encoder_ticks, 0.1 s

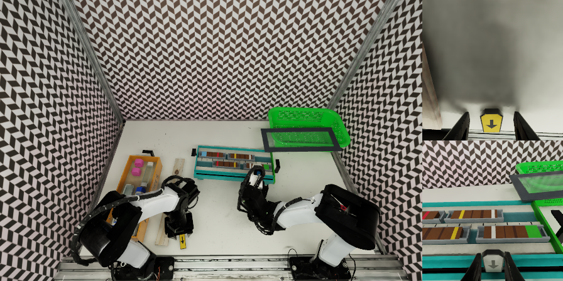R joints 55 96 31 38 59 24, 316 -95 119, 96 -10 -25, -11 -99 -1, 21. L joints -35 84 36 -52 11 -46, 111 187 14, -26 -5 -96, 19 -98 0, 44. Camera -129 80 883, 63 -1 -77, -1 -100 1
2677,3142,2406,2478,2716,2325,21,1646,3005,2456,1460,2177,1524,44

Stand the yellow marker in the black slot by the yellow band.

2676,3156,2407,2478,2703,2326,9,1646,3005,2456,1460,2177,1524,44
